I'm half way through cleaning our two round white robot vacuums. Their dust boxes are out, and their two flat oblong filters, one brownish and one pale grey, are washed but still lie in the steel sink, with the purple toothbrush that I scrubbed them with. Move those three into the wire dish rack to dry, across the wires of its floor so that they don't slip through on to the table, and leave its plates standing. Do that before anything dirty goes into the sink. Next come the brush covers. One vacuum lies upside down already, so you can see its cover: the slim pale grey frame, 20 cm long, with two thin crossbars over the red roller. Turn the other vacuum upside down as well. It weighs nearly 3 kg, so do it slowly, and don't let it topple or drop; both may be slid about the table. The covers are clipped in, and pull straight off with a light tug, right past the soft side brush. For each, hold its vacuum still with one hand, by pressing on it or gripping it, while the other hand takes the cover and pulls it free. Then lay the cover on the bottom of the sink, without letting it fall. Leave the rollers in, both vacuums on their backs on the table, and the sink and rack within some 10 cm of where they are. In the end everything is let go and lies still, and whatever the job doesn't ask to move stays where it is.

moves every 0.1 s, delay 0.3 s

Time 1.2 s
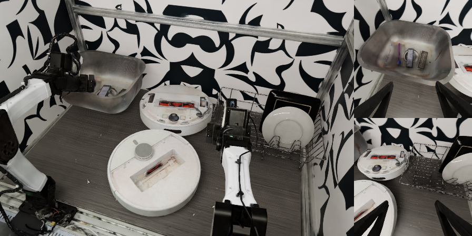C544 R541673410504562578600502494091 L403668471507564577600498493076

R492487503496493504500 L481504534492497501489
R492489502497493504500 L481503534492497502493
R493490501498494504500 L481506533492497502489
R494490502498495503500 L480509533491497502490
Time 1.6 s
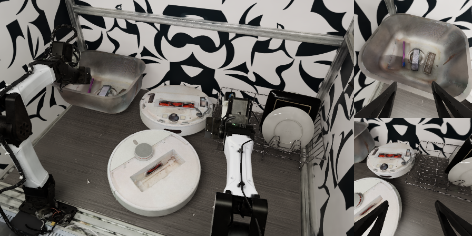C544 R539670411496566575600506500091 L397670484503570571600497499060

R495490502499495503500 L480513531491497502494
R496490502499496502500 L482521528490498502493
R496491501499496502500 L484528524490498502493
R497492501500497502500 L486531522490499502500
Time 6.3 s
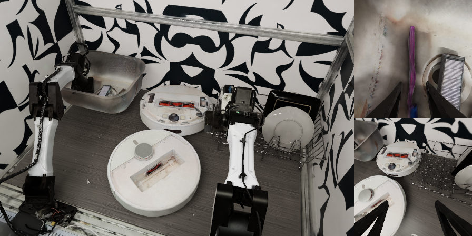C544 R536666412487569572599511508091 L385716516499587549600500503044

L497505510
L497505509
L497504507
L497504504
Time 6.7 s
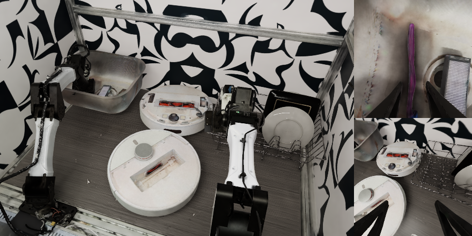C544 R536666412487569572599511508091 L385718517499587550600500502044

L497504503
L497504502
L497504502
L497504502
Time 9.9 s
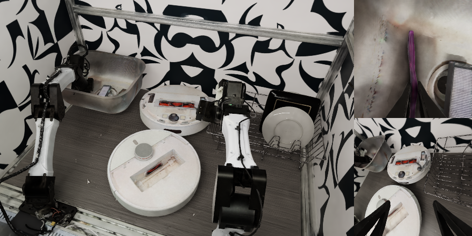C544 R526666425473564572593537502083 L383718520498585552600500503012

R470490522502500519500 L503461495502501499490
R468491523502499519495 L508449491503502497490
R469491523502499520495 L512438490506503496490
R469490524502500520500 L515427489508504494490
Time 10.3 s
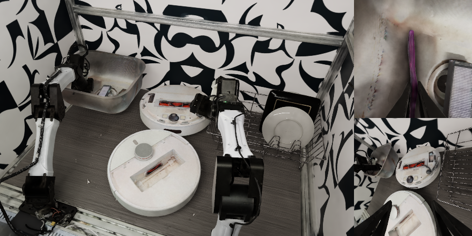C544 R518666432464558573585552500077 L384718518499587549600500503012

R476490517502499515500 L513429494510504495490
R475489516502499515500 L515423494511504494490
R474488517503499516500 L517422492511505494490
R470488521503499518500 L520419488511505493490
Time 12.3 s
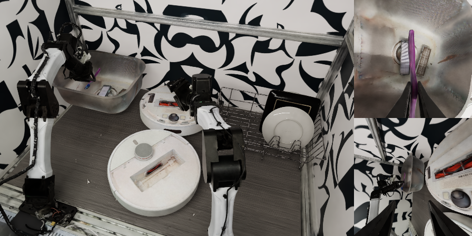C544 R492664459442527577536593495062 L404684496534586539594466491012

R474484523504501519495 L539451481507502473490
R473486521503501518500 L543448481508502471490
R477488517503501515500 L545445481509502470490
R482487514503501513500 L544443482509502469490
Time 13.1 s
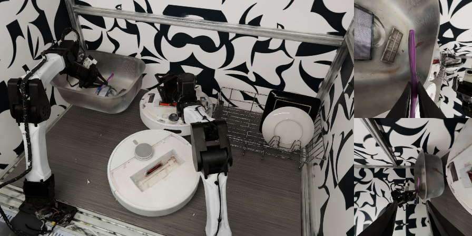C544 R479663471437509577507600494054 L423679482568567530571429499012

R491494502503500503500 L542441481510502468490
R493495502503500502500 L541439481510502467490
R494495501503500501500 L540437480510503467490
R494496501 L539436480511503467490
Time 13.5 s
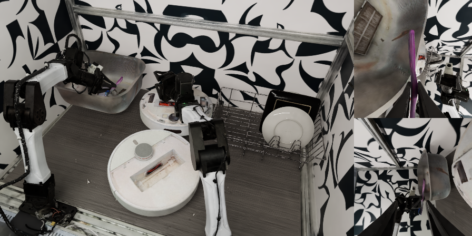C544 R477662473438505578502600495054 L435678474582550528551414506012

R494497500 L539435479511503467490
R494497500 L537434478512503468490
R495498500 L527434482514502474490
R496498500 L523434485516502480490
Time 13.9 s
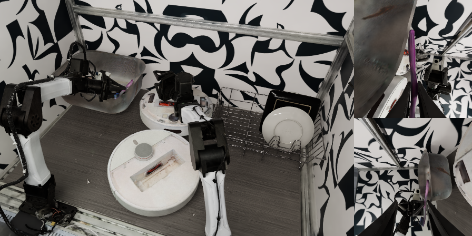C544 R477661473438505578501600495054 L447677468592530526527405513012

L519437487517501484490
L518444487516500488490
L516452487514500490490
L512455489514499492490
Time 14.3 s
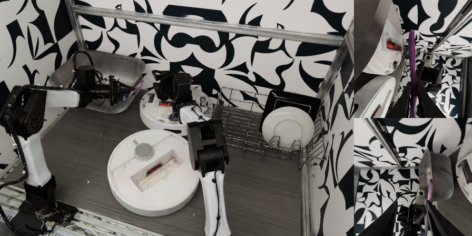C544 R476661473438503578501600497054 L457672465596514525511402514012

L508457491514498492490
L506460491513498493490
L506461491513499493490
L506460491513499493490
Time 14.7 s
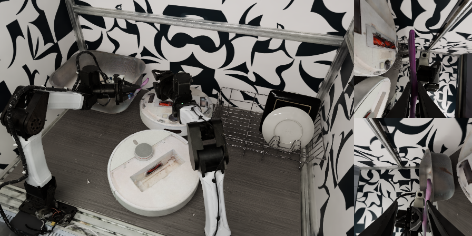C544 R476660473438503578501600497054 L462670462596511524508401513012

L506460491513499492490
L503461492513499493490
L500462493513499493490
L498463494513499494490
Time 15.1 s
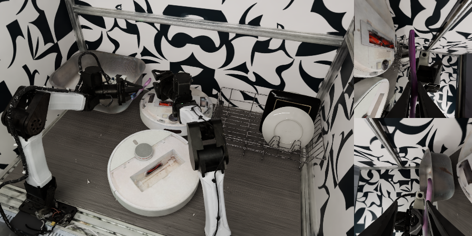C544 R476660473438503578501600497054 L465669461596510525507401514012

L498463494513499494490
L498463494513499494490
L498463494513499494490
L498465494512499494490
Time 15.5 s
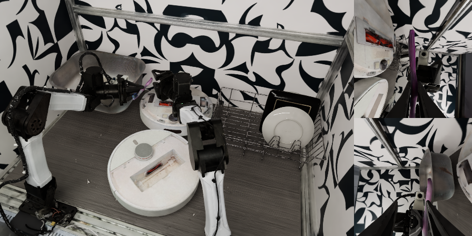C544 R476660473438503578501600497054 L465669461596509525506401513012

L499469495511500495490
L499479497508500496490
L500492499504500498490
hold
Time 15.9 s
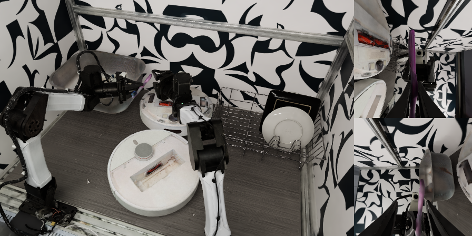C544 R476660473438503578501600497054 L465662460597504526502400505012

L500502501
L500504501
L500504501
L500504501
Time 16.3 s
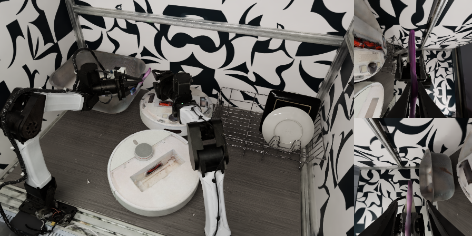C544 R476660473438503578501600497054 L465659459597500526500400501012

L500504501
L500503501
L500503501
L500503501
L500503501
L500503501
L500503501
L500503501
L500503501
L500503501
R492500498 L501503500
R486499496 L501503500
R482499495 L500503501
R485499496 L500502501
R488498496 L500502500
R492498498
R492497498
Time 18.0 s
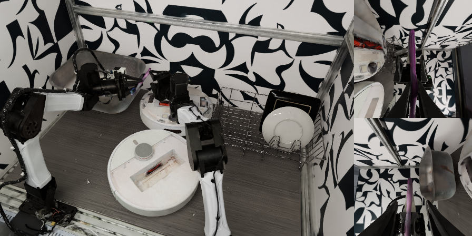C544 R471661472437503577501600497054 L465659459597501526500400501012

R491497498
R490497497
R490496497
R493497498
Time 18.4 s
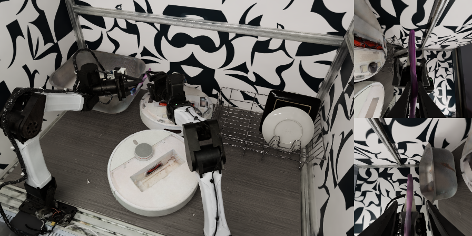C544 R469661471437503578501600497054 L465660459597501526500400501012

R496497499
R498497499
R499498499500501500460
R499498499500501500460
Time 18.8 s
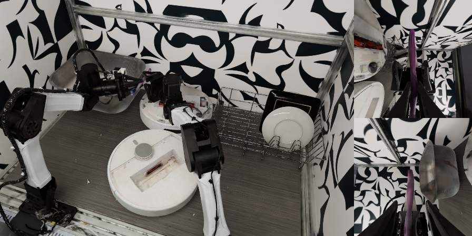C544 R466660470437503578501600497054 L465660459597501526501400502012

R499498499500500500470
R498498499500500500490
R499498499500500500495 L500497500
R499498499501500500495 L500497500
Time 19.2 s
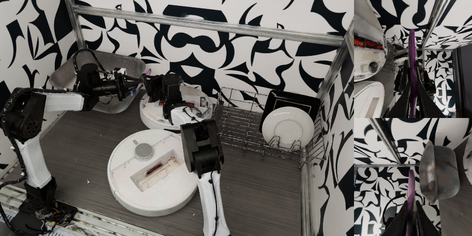C544 R466660471438503578501600497011 L465660459597502526501400502012

R499498499501500500495 L500497500
R499498499 L500497500
R499498499 L500497500
R499498499 L500497500
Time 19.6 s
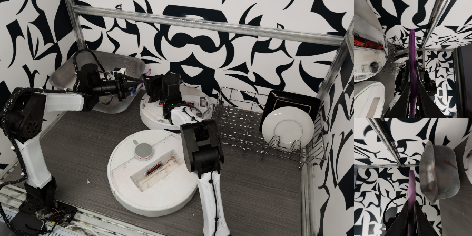C544 R466660471438503578500600496010 L465660459597502526501400501012

R499498499 L500497500
R499498499 L501498500
R499498499 L501498500
L500498500
R499498499 L500498500
R499499499 L500498500
L500498500
L500498500
L501498500
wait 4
L501499500499500500528
L500499500499500500528
L500499500501500500522
R505499501
R507498502 L500500500503500501500
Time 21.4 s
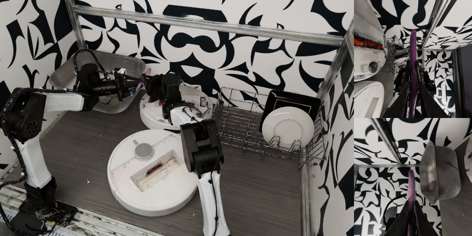C544 R465660470438503578502600498010 L465660459597501526500400504037

R506498501 L500500500503500501500
R518499503498500500490 L486501505504500503500
R533500506498500498490 L472501510504500504500
R546500508498500497490 L462502514503501506500
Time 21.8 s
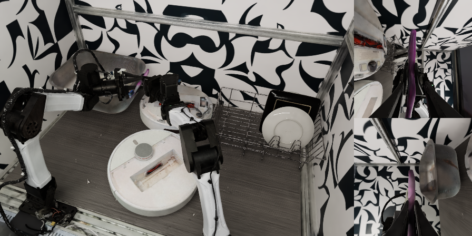C544 R464660470438503578502600498010 L465660460597501526500400504038

R538500506498501497490 L467502511502500505500
R535502499497500490490 L474504508504502511500
R532505492495498483490 L478508505505503517500
R520504490495497484490 L484506502504503515500
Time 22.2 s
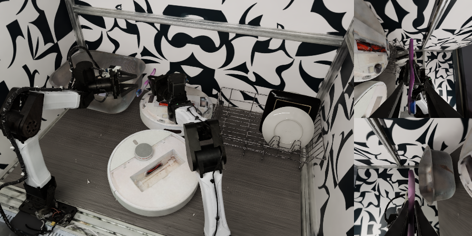C544 R477661473440504580503600497010 L456659465596503528503400500038

R525505489494498481490 L480511504504502518507
R534509491493499479490 L479520503503502521507
R541511491492500475490 L478520505504502525507
R545508490493500473490 L476524507504502527500
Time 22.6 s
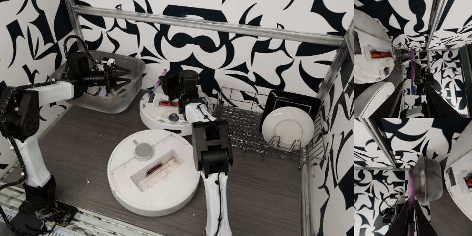C544 R484662472440515579516598493010 L452658468595513528516402492041

R545506488493499472490 L475534508502501528506
R544507487492499472490 L473539506501501529500
R544509486491499472490 L472539505501500530505
R545512485490500472490 L472534505501500530500
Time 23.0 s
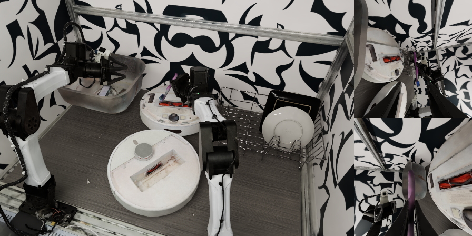C544 R497666470447534578539591487010 L447655472591530530537409479049

R547516485490500471490 L471531505502500530505
R547520485489501471490 L470530506502500530500
R548523485488501471490 L469531506502500530505
R549526486487501471490 L469531507502500529500
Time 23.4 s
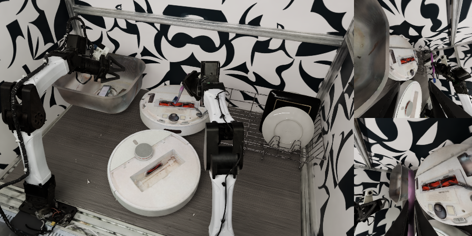C544 R510666468458549576561578483010 L441660476580550533559424472055

R549530487486501471490 L469532507502500529506
R550535488485501472490 L469532508502500529500
R551542488483502472490 L470533509502500530505
R551543487483502472490 L471533510503501530500
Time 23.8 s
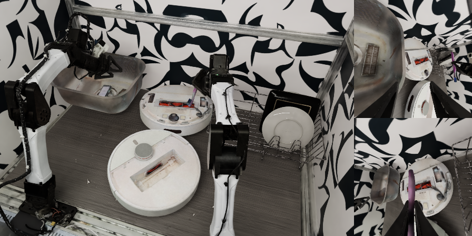C544 R523664465474561575579558480010 L435663481565565539576445466061

R551540487483502472490 L472537511502501530505
R551535487484502472490 L473540512502501530500
R549532489486502474490 L478546514500501528505
R547532489486502476490 L481550515499501526500
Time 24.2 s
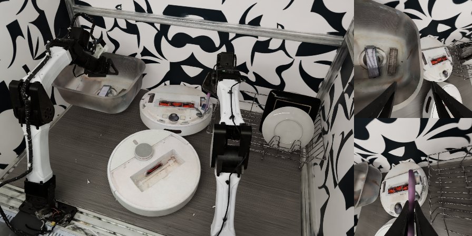C544 R537670462493571570591533475010 L427669486546577545588469463067

R540531491487502480490 L484547515499500521500
R540536491486502480490 L489547514498500516500
R542540492486502480490 L493549513496500511500
R539541492486502482490 L496548509494500508500
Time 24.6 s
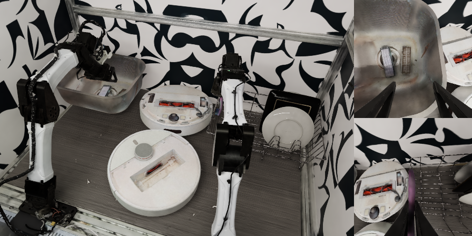C544 R549672460512574566596509473010 L423681491527585545592492461071

R542545494486503482490 L498549507493500506500
R544546497487503482490 L499545504493500505500
R542546499488503483490 L499538503494500504500
R542551500488503484490 L499534501494499503500
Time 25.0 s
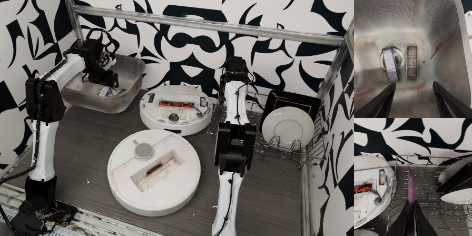C544 R559677458525576560596490472010 L422692495521587544592498461071

R541553501488502485490 L499532500494499503500
R540554502488502486490 L499529500494499503500
R531545501490502489490 L499524499495499503500
R530545501491502490490 L499521499495499502500
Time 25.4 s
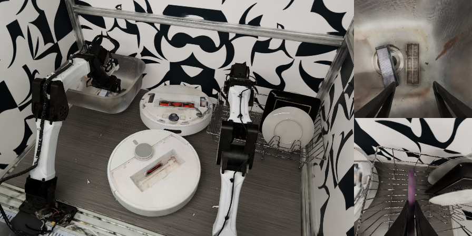C544 R570686459538575555592473472010 L423699497519589542592499461071

R531547501491502490490 L498517498496499502500
R534551502490503490490 L498516499496499502500
R528547500491503492490 L498516498496499502500
R522547500491503494490 L498516498496499502500
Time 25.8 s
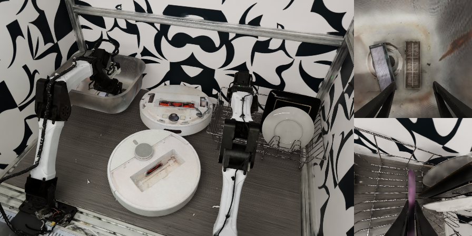C544 R577695460545573552589462475010 L423704498518590540592499461071

R516541503493503496490 L498516496496499502500
R514539505495502497490 L498515496496499502500
R513536503495502498490 L497515496496499502500
R512531503496502499490 L497515496495499502500
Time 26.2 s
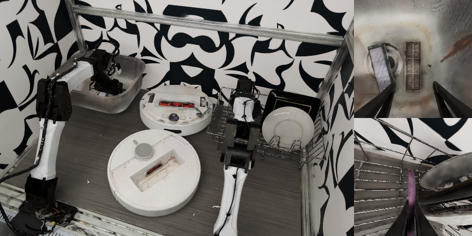C544 R583704461551572548586456476010 L424705499518590540592499461071

R511526502496503499490 L497515495495499502500
R510525503497503499490 L497514495495499502500
R510526502496503499490 L496513493495499502500
R509526501496503499490 L496513493495499502500
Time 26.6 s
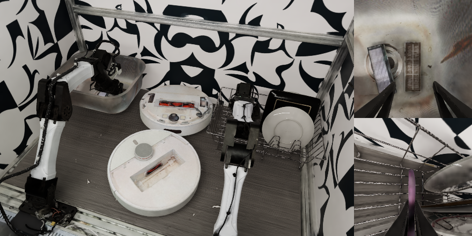C544 R585710463551572547586454477010 L424705500518590541592500461071

R509525501496503499490 L497512493495499501500
R509525501496503500490 L497510494496499501500
R508523500496503500490 L498507495497499501500
R508520498496503500490 L498504496
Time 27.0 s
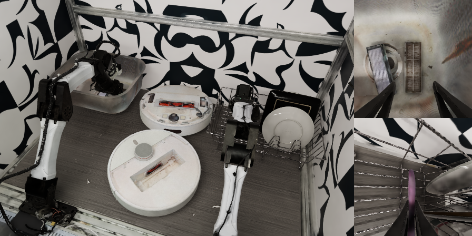C544 R585713465551572547586454477010 L424707499517590539592500461071

R507519496496503500490 L498503497
R507518496496503500490 L499503498
R507518496496503500490 L499502498
R507518496496503500490
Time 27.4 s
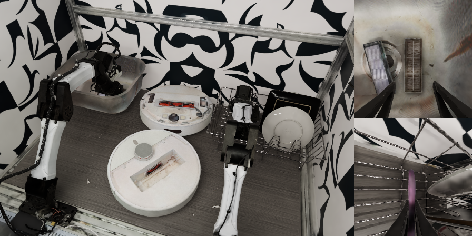C544 R586714466552572547586454476010 L423708499516591538592500461071

R506517495496503500490
R505513494497502500490
R502506495 L500498501
R500501497 L500498501
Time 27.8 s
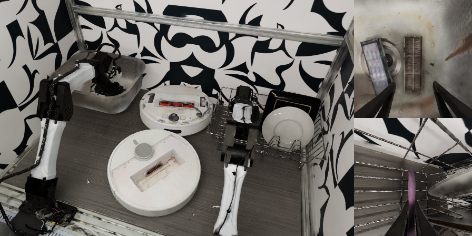C544 R587717466552572546585453476010 L423709498516592537592500461071

R499501498 L500498501
R498501498 L500498501
R498501498 L500498501
R498501498 L500497501
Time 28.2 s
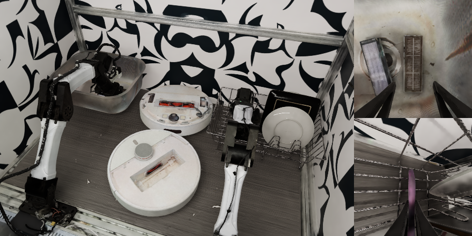C544 R588719465553572544585453475010 L423709498516592536592499461071

R498501498 L501497502
L500497502
R499498500 L500497502
R499497501 L501497502
R499496501 L501497501
R499496501 L501497501
R499496501 L500497501
